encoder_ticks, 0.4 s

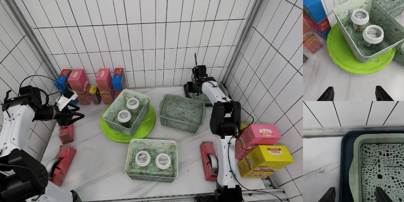R joints -1 140 125 -36 2 2, 623 -310 94, 62 -3 -78, -4 -100 0, 54. L joints 20 93 89 -70 49 67, 357 303 250, 43 -64 -63, -82 -57 2, 55. Camera -94 -15 818, 66 -2 -75, -6 -100 -2
2042,3636,3467,1641,2067,2067,54,2279,3101,3066,1253,2603,2808,55

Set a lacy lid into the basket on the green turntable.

2039,3712,3532,1648,2066,2064,54,2279,3101,3067,1253,2603,2808,55
